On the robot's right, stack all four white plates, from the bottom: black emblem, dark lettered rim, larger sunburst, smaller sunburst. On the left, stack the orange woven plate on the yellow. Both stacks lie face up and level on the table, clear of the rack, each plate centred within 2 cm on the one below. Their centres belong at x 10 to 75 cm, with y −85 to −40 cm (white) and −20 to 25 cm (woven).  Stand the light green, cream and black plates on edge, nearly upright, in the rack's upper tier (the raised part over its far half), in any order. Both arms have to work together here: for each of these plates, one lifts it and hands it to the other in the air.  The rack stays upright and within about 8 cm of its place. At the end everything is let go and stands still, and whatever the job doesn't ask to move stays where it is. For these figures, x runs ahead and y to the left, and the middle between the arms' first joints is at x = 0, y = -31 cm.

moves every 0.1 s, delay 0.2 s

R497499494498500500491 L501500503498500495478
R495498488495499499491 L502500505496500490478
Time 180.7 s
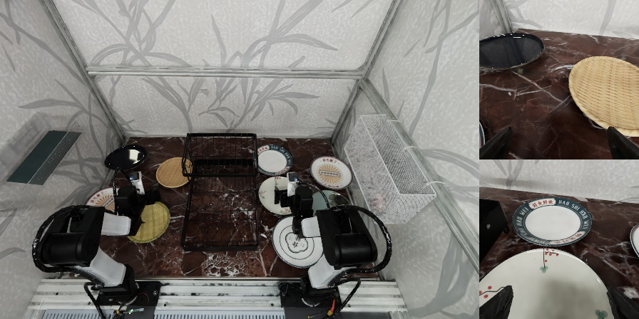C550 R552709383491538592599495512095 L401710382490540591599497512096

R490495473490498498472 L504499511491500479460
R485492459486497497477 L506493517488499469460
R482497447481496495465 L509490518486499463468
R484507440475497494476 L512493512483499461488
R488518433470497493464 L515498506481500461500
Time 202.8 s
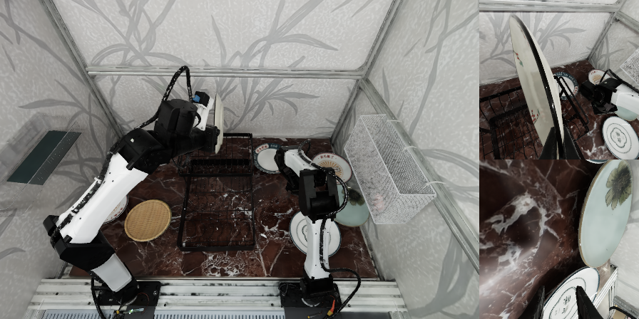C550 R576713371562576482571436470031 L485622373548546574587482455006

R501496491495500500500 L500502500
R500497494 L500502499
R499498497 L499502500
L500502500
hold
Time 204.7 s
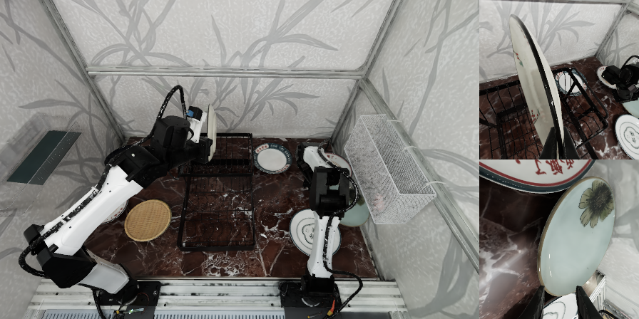C550 R594715374561575476570434473031 L478636373546545576588484456006

R511526501500498498500 L494513496504500497495
R514514502502498498500 L495504496504501497495
R518506501503499498500 L495504496503501498495
R517501501503500497500 L497504498
R514497502503500497500 L499503498500500500495
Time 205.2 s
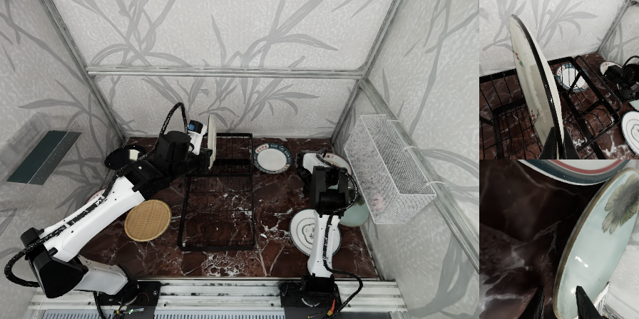C550 R596723371561575475571434476031 L477644373547544577588484455006

R507499504503500499500 L499503497499500500531
R503501505 L499503497499500500531
R502501505503499499469 L498506496498500501523
R502501505503500499469 L495515493494500504500
R505498504502500498488 L492518488493500505500
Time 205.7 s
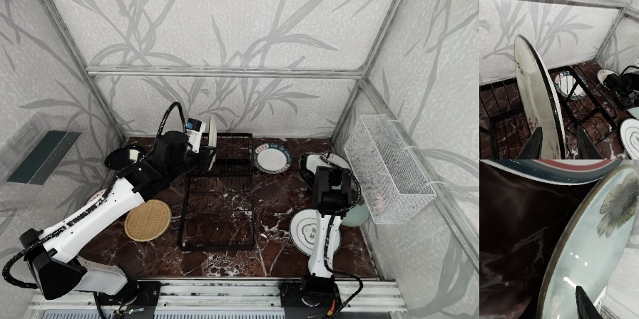C550 R599724371562574475571433477022 L478641374548538579587483455035

R504500504504501500488 L490517485492500506500
R505498504504502500488 L486512477493501506500
R505495504504502500490 L483510470492501507500
R503492505504502500490 L484507462495505513500
R501489506504502500490 L487507456498510520500
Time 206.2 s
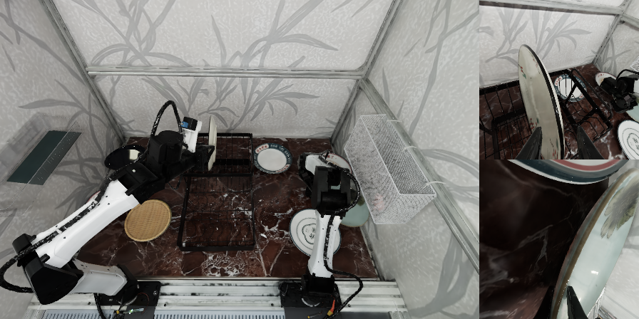C550 R598723371563573475571432479013 L476637372549536580587483454035

R497478506503502498490 L492507452502516529500
R493468507503502496490 L494505450505520535500
R487454506503500494490 L494506448508523539500
R480446504502499492492 L493510447509525542500
R464440497502489496493 L491515448510525543500
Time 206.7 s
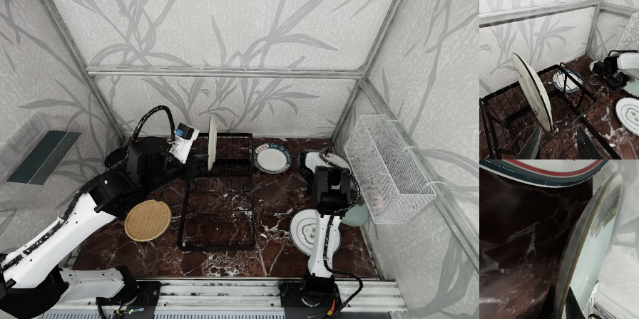C550 R599717371566570473567429480008 L474627353556537574578508438035

R451435490502479500494 L490517449511525544500
R445430478503469503494 L489519450511526544500
R445430471503462505494 L487520451512526544500
R448437470503459506494 L485522453513526543500
R450444474504457506494 L484526454513526544500
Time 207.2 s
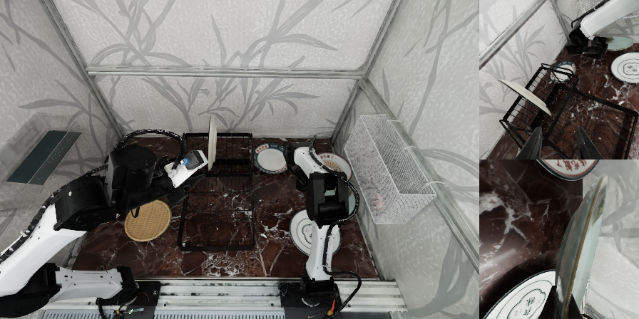C550 R579698367566575494575434495007 L475621334563544564542550424035

R453448477505456504494 L482532458513526543500
R456448478506455503494 L481535461514525541500
R460446478509455501494 L483542469513522538500
R463443479511455499494 L483543473512520534500
R466443478513455498494 L484540481509515528500
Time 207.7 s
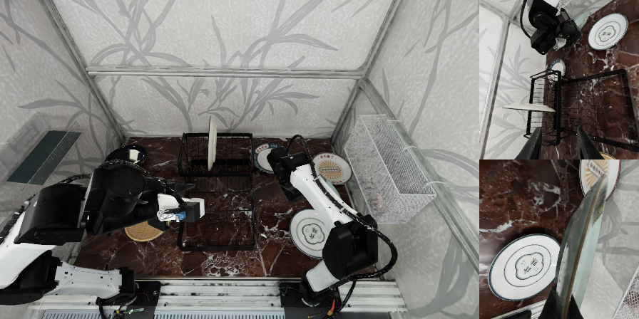C550 R560680356552581528575442531007 L473621318566553553497572431035

R467442479514456497494 L485538487507511524500
R469443478515457496494 L488533494504505519500
R469443478516457497494 L490528497501502515500
R467443479517457498494 L492525498499500513500
R465441479518457501494 L492524498498500512500
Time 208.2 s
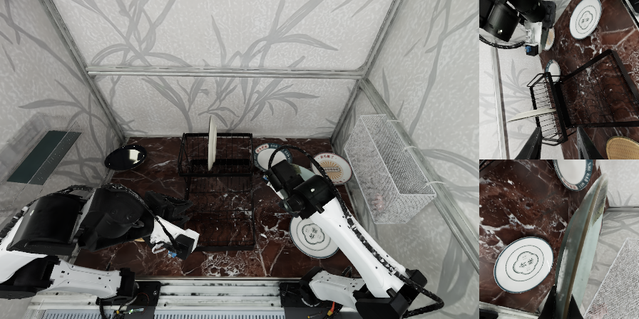C550 R547662343524577559547437562007 L471627311565558549473578444035

R460444479518457502494 L492524498498500512500
R457449479517457503494 L492524498498500512500
R451457479514456503494 L493521498498500511500
R447461478512456504494 L494516499498500508500
R441466478510456505494 L496510500499500505500
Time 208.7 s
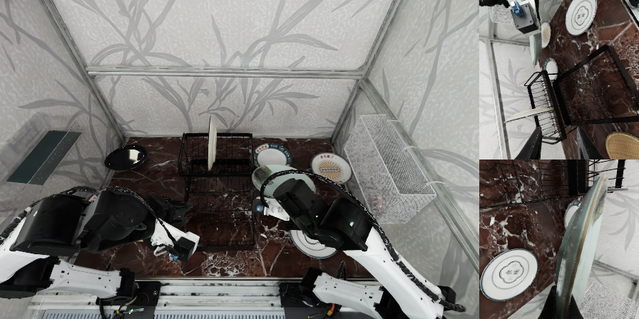C550 R534649330489571570504430572007 L470629311562561549469577444035

R436469477508455506494 L499506500499500503500
R433474480506458507494 L500502499
R431476483505460508494
R439475488506468511494
R448472493506475513494 L501498499
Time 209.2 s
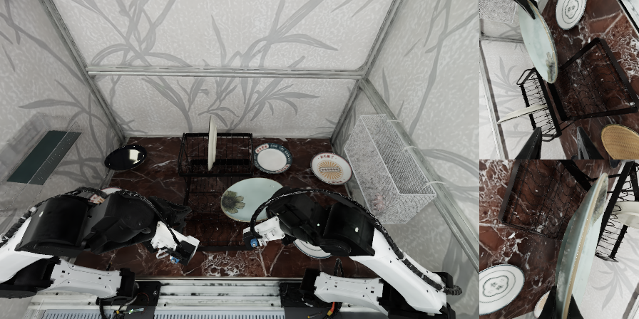C550 R519650319462576552460435565007 L468633311558566549464574443035

R461467497507484516494 L501498499
R469466501508490516494 L501498499
R474465504508494517494 L501498500
R475464505508496517494 L501498500
R476465505507496517494 L501498500
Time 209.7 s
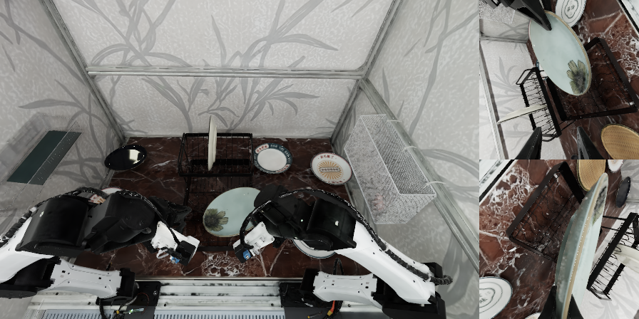C550 R510653316454580540443440556007 L468633311557566549463574443035

R476465505507497517494 L501498500
R477467505507498516494 L501498500
R480473505506499514494 L501498500
R485480506505499511494 L501498500
R489486506503500508494
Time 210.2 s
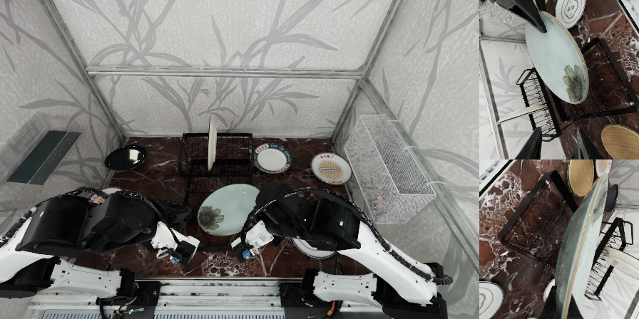C550 R506647315447574541446433552007 L469633311558566549463574443035

R493490505502501506494
R495493503502500504494
R497495502
R499497501
hold
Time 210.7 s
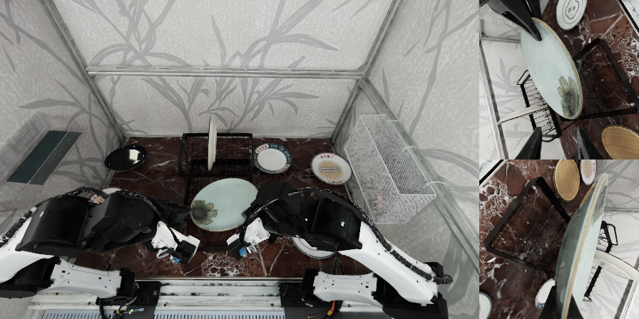C550 R504644317442570542450429549007 L469633311558565549464574443035

hold
hold
L507500500497495493500
L514502500494490486500
L520515496492489486500
L522527494492491490500
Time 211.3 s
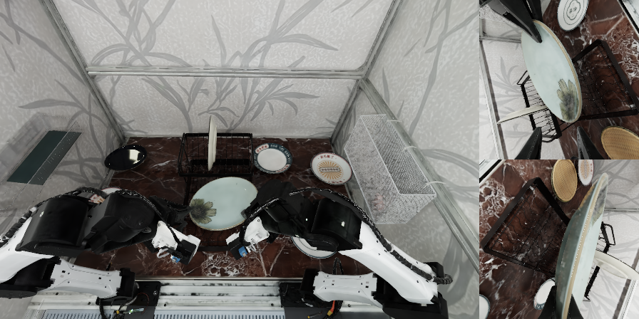C550 R503644317442569543451428549007 L470633310559564549467574442035

L520530501493492494500
L518528510495493497500
L513521514497494498500
L511519513498495500500
L506512506499498501489
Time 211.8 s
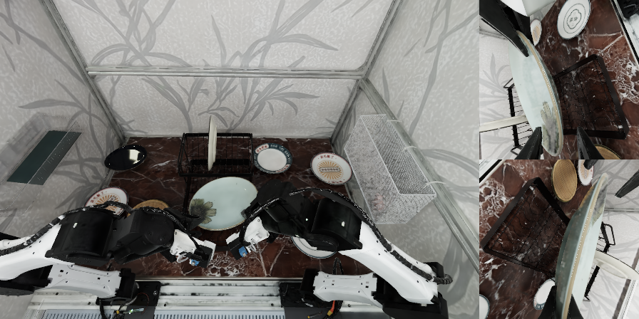C550 R503644317442569543451428549007 L477643309560564548477571434035

L503507502500499501489
L500505501500499502469
L499506502500499502475
L499506502500499502491
L500506502500499502494
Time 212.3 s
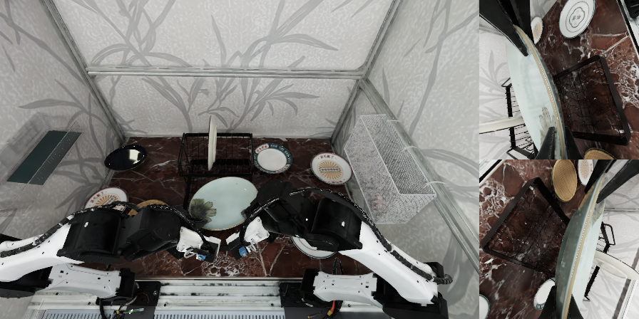C550 R503644317442569543451428549007 L478645311560564548479571433008

L500506502500499502494
L500506502500499502494
R501501499500500500536 L500506502
R501501499500500500536 L500506502
R501502499499500499525 L500505502
R502509499498501496500 L500496502
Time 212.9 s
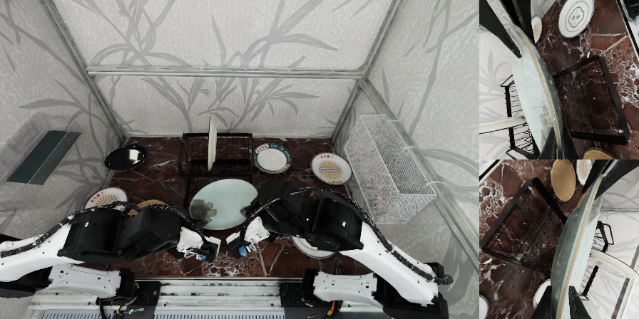C550 R503642317440567544452426548029 L478646311559565548478570432006

R503506498498501496500 L500495502
R505503497498501496500 L500495501
R512494493498501497500 L500495501
R517486489498501497500 L501495501
R529485490499502497500 L497487503501498495495
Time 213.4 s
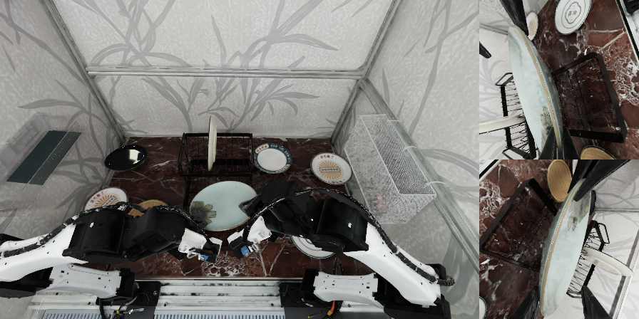C550 R504640316439566544453426548042 L478647311557566548478569431006

R540490494499505496500 L493478505501495491495
R555521507500510490500 L483455512499489481495
R564542518501513487500 L473433519498483472495
R557564528501513484495 L465415528496476464495
R541574531500509484495 L461409531494473459495
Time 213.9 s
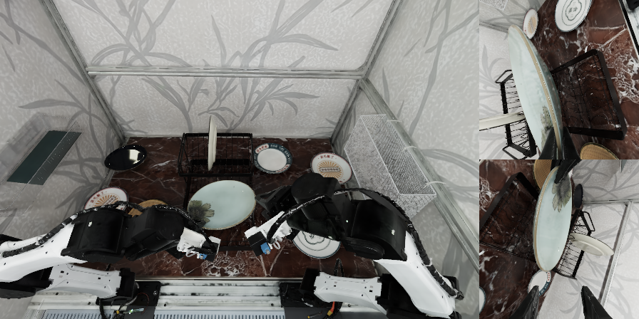C550 R520632319442560556463420547043 L475644314556565551484569430006

R521574539498504487495 L466424538490471461495
R511572547498501490500 L472442541487471464495
R507562554499500494500 L484461546483472466495
R505557559499500497500 L495472549480475467495
R505553564499501499500 L503479554478478465495
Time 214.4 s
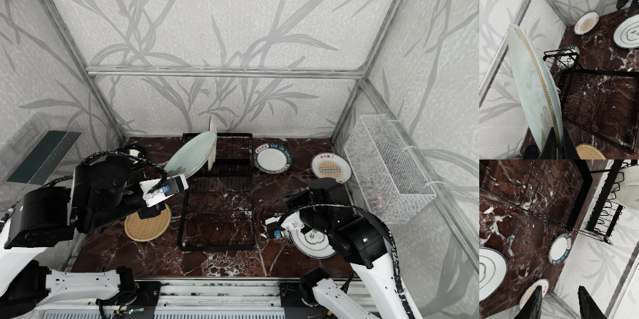C550 R536659336465567566462426555036 L459619332553547571543557430006

R506553567498502501500 L507480557478480462495
R508551568498503502494 L510480558479483459495
R509548568499504503494 L513479559480485457495
R510548567500505504500 L516480556482488458495
R511549566500506505500 L519482554483490460495
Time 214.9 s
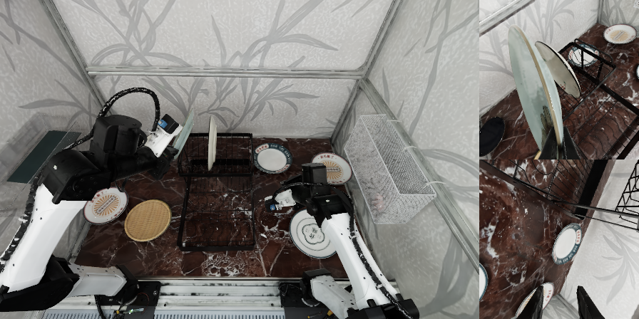C550 R542678364471569566466428560031 L457622358542556571580514442006

R512553565500507505500 L519481539489494467495
R512554564500508506500 L521481525493498472495
R510550561501509506500 L524483508496504478495
R508543560503509505500 L526484499498508482495
R504534549503508505500 L527485496499510485495
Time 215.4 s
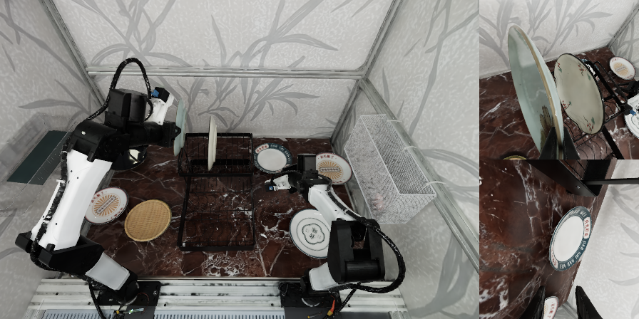C550 R547697389475568569473427563031 L455623375541557572590485460006

R503529537502508504500 L528485495500511486495
R502523522500507503500 L529485495500511486495
R501521513498506502500 L529485495500511486495
R501519503496504502500 L528486495500512487495
R502519498495503501500 L527487493500512489495
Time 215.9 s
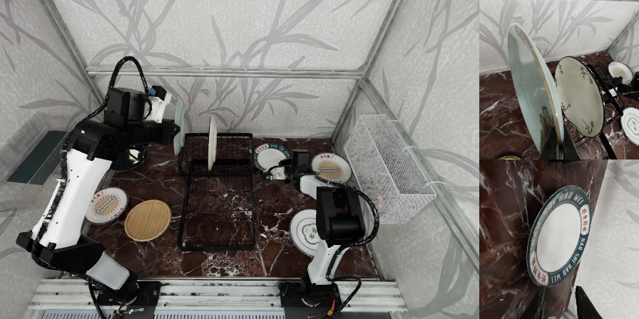C550 R548707407478562576481421559031 L454622376541556572591481463006

R502520493493502501500 L524489491500512491495
R501521492493502501500 L520492490500511493495
R501522491492501501500 L516495490500510495495
R501523491492501501500 L510499491499507497495
R501522491492501501500 L499503496
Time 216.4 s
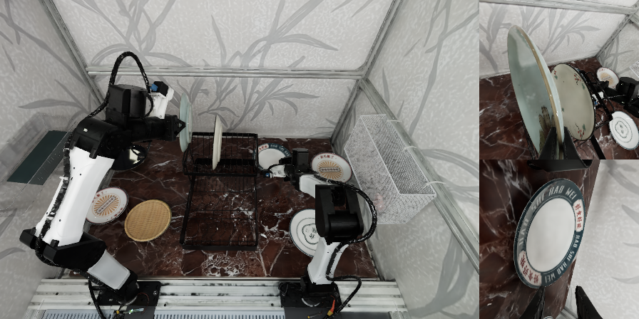C550 R549706410480559578483420557031 L462618376554550568584471455006

R500517491493501500500 L485504506501494505495
R500512492495500500500 L479504510502491506495
R500508494497500500500 L480503509503491506495
R500506495 L484503506503493506495
R500504497 L489501503502495505495
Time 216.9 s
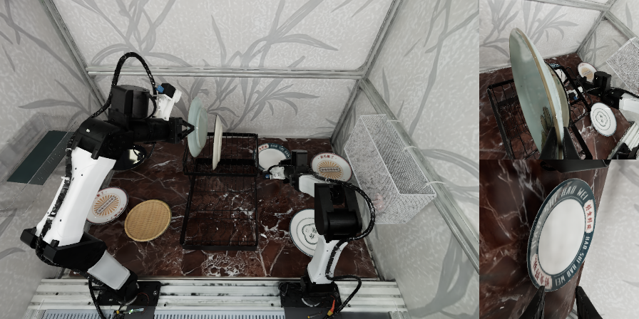C550 R549710408480563575484423561031 L465619374559550563580467451006

R500502498 L492496500503497503495
L495493498503498501495
L497493498
L498493497
R500498501 L499493497
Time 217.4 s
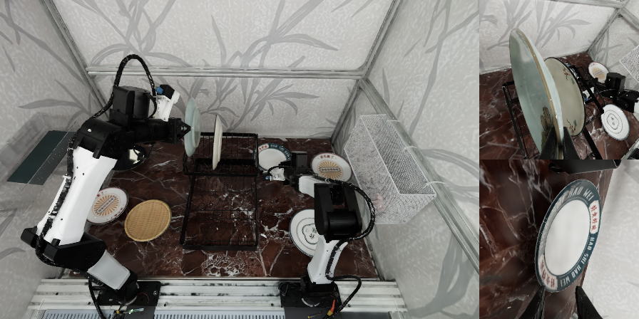C550 R549712407480565574484424563031 L462621376554552566584471454006

R500498501 L500495498
R499498501 L501497499
R499498501
hold
hold
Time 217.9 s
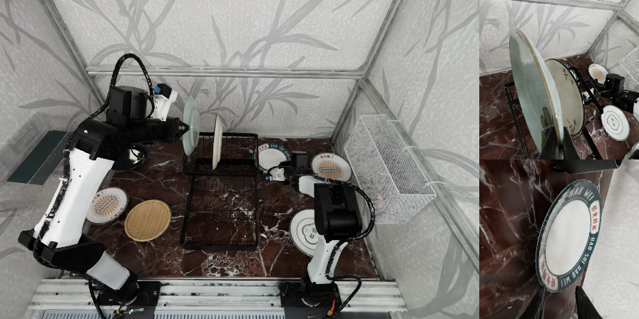C550 R549712407480565574484424563031 L462619375554551567584472454006

hold
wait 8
R498502503501494500500 L506501504500499499495
R496504505502489500500 L512502507502499499495
R499512507502486500500 L515504506503499498495
R505518509501486500500 L516506505505500498495
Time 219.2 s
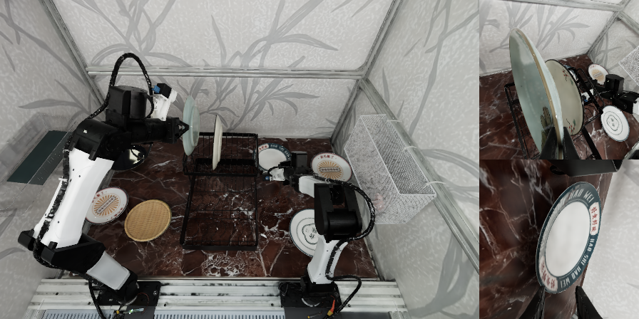C550 R548712407477564573482423562031 L462619375554550567584471454006

R509519511501489500500 L509522504
R509518512501491500500 L502531503501498500495
R499513513501493500500 L495534503500497500495
R491512513501495500500 L492531505
R488509513 L491527506501497500495
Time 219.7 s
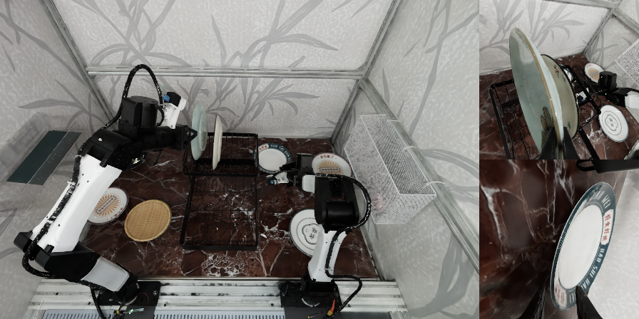C550 R551720410469565569476424560031 L467626374557549566582471451006

R490508513499499499500 L491525505
R490506511 L494519504501498500495
R492504509 L495516502
R499502504499501500500 L497509503500499500495
R504500504500502500500 L499506504
